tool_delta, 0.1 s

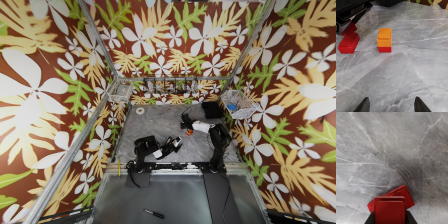R 151 861 526, -10 85 51, 97 -2 23, 31. L 95 866 341, 72 36 59, 64 1 -77, 51. Camera 922, -1 77 64, 100 2 0

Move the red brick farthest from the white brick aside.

R516541475490512519469 L522486504500491499501
